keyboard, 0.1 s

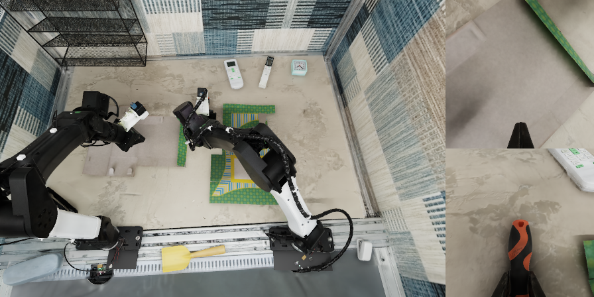R -64 788 470, 8 60 80, 100 -1 -9, 17. L -276 731 327, 45 87 21, 72 -22 -66, 0. Camera 807, 1 93 37, 100 -1 0

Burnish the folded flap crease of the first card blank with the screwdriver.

R> a1 r3 s2 z18
